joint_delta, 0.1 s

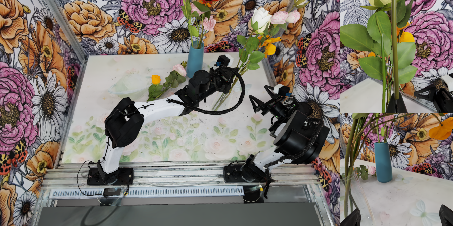R joints -41 88 20 66 -73 0, 318 -368 185, 85 53 0, 53 -85 -1, 95. L joints -57 118 89 35 1 -5, 335 -228 321, 52 -85 11, -85 -51 7, 2. Camera -160 22 888, 48 1 -88, -1 -100 -2

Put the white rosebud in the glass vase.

R500500500500500500499 L501525515458501510498
